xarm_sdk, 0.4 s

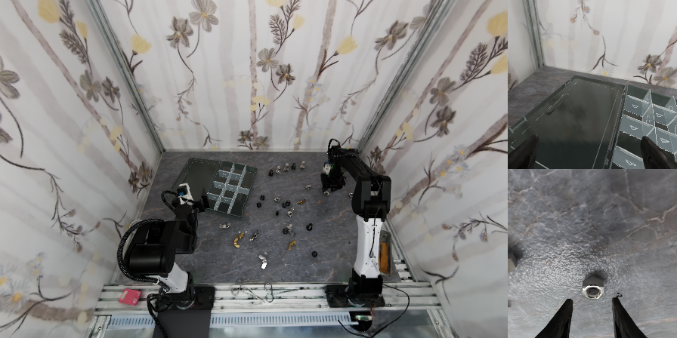R 452 -310 41, -4 0 -100, -3 -100 0, 35. L 377 323 132, 98 10 -16, 12 -98 12, 93. Camera -125 80 907, 63 -2 -77, -1 -100 2
right.set_servo_cartesian([451.9, -310.5, 40.7, 180.0, 2.3, -1.8])
right.set_gripper_position(322)
left.set_servo_cartesian([376.7, 322.7, 132.2, 142.8, -78.2, 43.6])
left.set_gripper_position(850)

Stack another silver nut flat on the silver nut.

right.set_servo_cartesian([444.9, -361.9, 67.6, 180.1, 1.6, 7.7])
right.set_gripper_position(372)
left.set_servo_cartesian([376.8, 322.8, 132.4, 142.7, -78.3, 43.7])
